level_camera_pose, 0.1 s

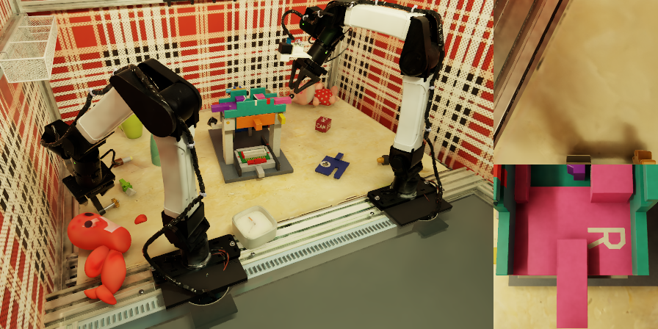R 145 392 963, -54 83 -14, -26 0 97, 34. L -403 577 674, -26 92 30, 67 -5 74, 45. Camera 640, 0 58 82, 100 0 0
R536598491446583486474500597034 L399644418474592530567495574045

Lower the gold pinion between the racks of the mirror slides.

L399646419476593529567494574044
